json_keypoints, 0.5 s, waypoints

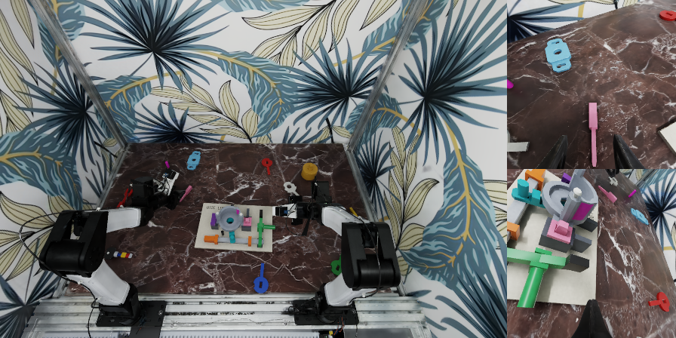R 325 -168 91, 33 79 -52, 85 0 53, 0. L 424 226 69, 74 -38 -56, -47 -88 -2, 43. Camera -113 -65 890, 62 -1 -79, -1 -100 1
{"right": {"points": [285.7, -263.0, 153.1, 316.3, -168.2, 85.4, 333.2, -168.2, 96.1]}, "left": {"points": [334.6, 271.3, 135.8, 409.0, 198.5, 68.3, 438.1, 253.9, 69.8]}}

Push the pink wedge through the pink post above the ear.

{"right": {"points": [285.6, -263.0, 153.1, 316.1, -168.2, 85.4, 333.0, -168.1, 96.0]}, "left": {"points": [387.3, 244.8, 111.9, 450.4, 176.1, 29.6, 479.9, 235.0, 29.3]}}
